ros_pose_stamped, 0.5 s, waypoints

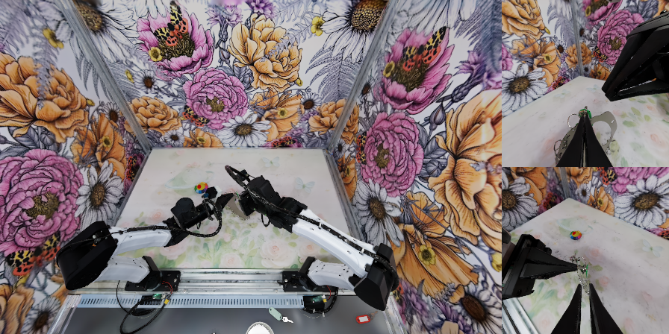R 246 -47 243, 62 53 -59, 63 -77 -3, 11. L 262 4 211, 59 -81 -3, -81 -58 -8, 2. Camera -149 -83 875, 65 1 -76, 0 -100 0
right_pose: {position: {x: 0.2456, y: -0.0474, z: 0.2431}, orientation: {x: -0.840, y: -0.294, z: -0.425, w: 0.165}}
right_gripper: {position: 0.0113}
left_pose: {position: {x: 0.2619, y: 0.0044, z: 0.2113}, orientation: {x: 0.624, y: -0.353, z: 0.634, w: 0.291}}
left_gripper: {position: 0.0017}

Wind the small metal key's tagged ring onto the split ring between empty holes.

right_pose: {position: {x: 0.2457, y: -0.0473, z: 0.2432}, orientation: {x: -0.841, y: -0.294, z: -0.424, w: 0.165}}
right_gripper: {position: 0.0108}
left_pose: {position: {x: 0.2619, y: 0.0035, z: 0.2118}, orientation: {x: 0.622, y: -0.355, z: 0.634, w: 0.293}}
left_gripper: {position: 0.0000}
